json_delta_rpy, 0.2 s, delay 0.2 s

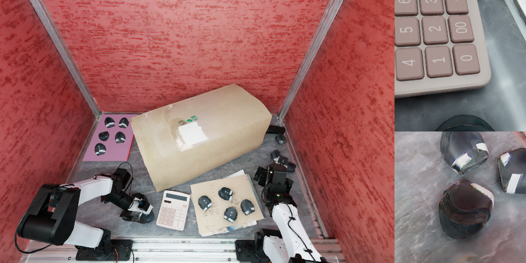R 273 -386 103, 70 -36 -61, -46 -89 0, 90. L 125 164 24, -26 -66 -71, -94 33 3, 54. Camera -122 -45 878, 64 -1 -77, 0 -100 1

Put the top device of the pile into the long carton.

{"right": {"grip": 1.00}, "left": {"position": {"x": 26.8, "y": 2.5, "z": 19.4}, "rotation": {"roll": -3.1, "pitch": -1.9, "yaw": 9.5}, "grip": 0.16}}
